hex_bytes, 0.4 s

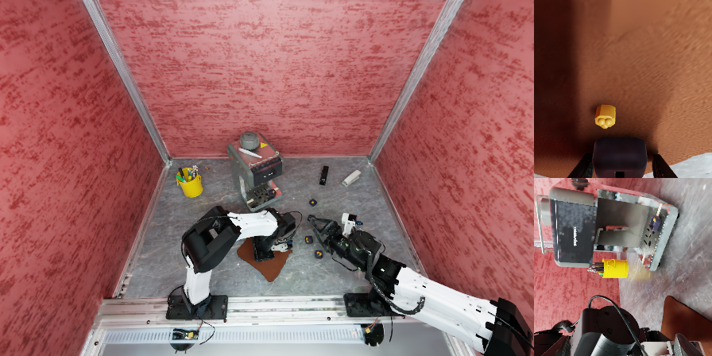R 178 685 357, -62 24 75, 30 95 -6, 65. L -27 846 315, -26 96 -5, 18 0 -98, 39. Camera 870, 1 77 64, 100 -1 0

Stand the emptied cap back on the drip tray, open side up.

8008008008008008004E37FD8098068127FC7FCC84
